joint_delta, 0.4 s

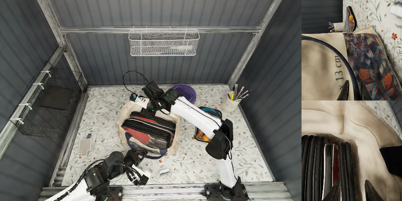R joints 47 121 123 -57 -3 -24, 362 92 216, 35 45 -83, 91 -37 18, 39. L joints -54 26 12 -7 0 96, 152 92 151, 54 -76 -35, -13 34 -93, 15. Camera -118 63 893, 63 -1 -78, -2 -100 -1

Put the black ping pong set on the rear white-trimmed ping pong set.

R503510486505501497499 L500500500500500500485
